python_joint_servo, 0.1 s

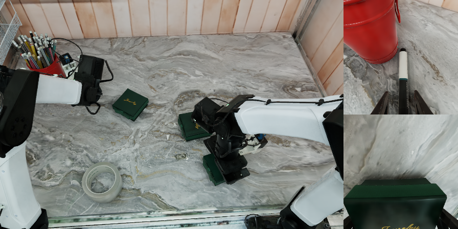R joints 39 90 47 -51 2 111, 174 -168 25, -6 -7 -100, -95 -30 7, 92. L joints -16 116 64 1 -37 -36, 473 273 42, 65 43 -63, 54 -84 -2, 34. Camera -110 1 719, 56 -4 -83, -6 -100 1
right.servo_j([0.685, 1.576, 0.820, -0.889, 0.030, 1.946])
right.gripper.move(0.092)
left.servo_j([-0.278, 2.032, 1.112, 0.020, -0.643, -0.632])
left.gripper.move(0.034)

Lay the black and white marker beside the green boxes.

right.servo_j([0.684, 1.509, 0.918, -0.991, 0.018, 1.942])
right.gripper.move(0.093)
left.servo_j([-0.286, 2.090, 1.084, 0.118, -0.641, -0.629])
